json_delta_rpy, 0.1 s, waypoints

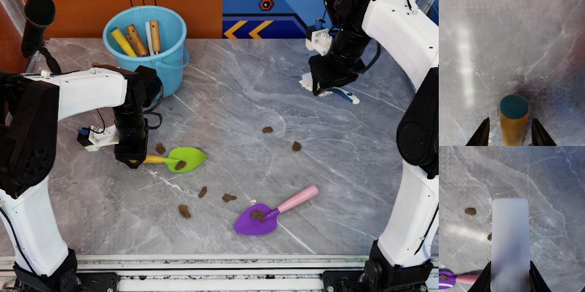R 406 -240 160, 14 4 -99, 32 -95 1, 32. L 305 206 29, -3 13 -99, 100 5 -3, 44. Camera -116 4 720, 55 -1 -84, -1 -100 0

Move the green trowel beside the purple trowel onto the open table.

{"right": {"position": {"x": -0.4, "y": -0.7, "z": 0.3}, "rotation": {"roll": 0.2, "pitch": -0.2, "yaw": 0.6}, "grip": 0.00}, "left": {"position": {"x": 0.0, "y": 0.0, "z": 30.0}, "rotation": {"roll": 0.0, "pitch": 0.2, "yaw": 0.0}}}
